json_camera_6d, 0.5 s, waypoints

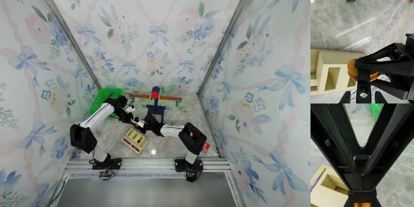R -153 188 830, -85 11 51, 26 -76 60, 21. L -182 150 794, 48 64 60, 84 -12 -53, 30. Camera 898, 0 -63 -78
{"right": {"position": [-0.153, 0.188, 0.830], "rotation": [-0.451, -0.641, -0.621, 0.258, -0.760, 0.597], "gripper": 0.021}, "left": {"position": [-0.182, 0.150, 0.794], "rotation": [0.269, -0.756, 0.597, 0.837, -0.123, -0.533], "gripper": 0.030}}

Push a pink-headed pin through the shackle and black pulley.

{"right": {"position": [-0.154, 0.186, 0.829], "rotation": [-0.449, -0.640, -0.624, 0.256, -0.761, 0.596], "gripper": 0.012}, "left": {"position": [-0.255, 0.121, 0.829], "rotation": [0.228, -0.847, 0.480, 0.881, -0.031, -0.472], "gripper": 0.040}}
